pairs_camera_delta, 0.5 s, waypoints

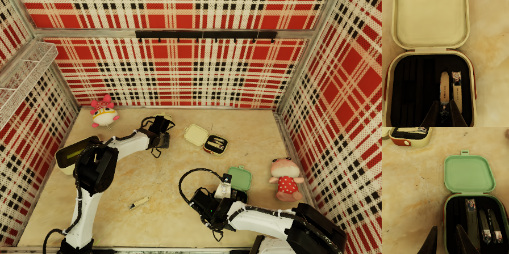R 126 273 851, 24 -9 96, 94 25 -22, 22. L -147 70 1058, 3 9 100, 100 7 -4, 11. Camera 883, 1 -64 -76

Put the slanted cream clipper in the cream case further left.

R: position x=+0 y=+0 z=+0 rotation rx=+0.1 ry=-0.1 rz=+0.2 grip=-1 | L: position x=+0 y=-6 z=-7 rotation rx=-0.2 ry=+0.0 rz=-0.2 grip=+15
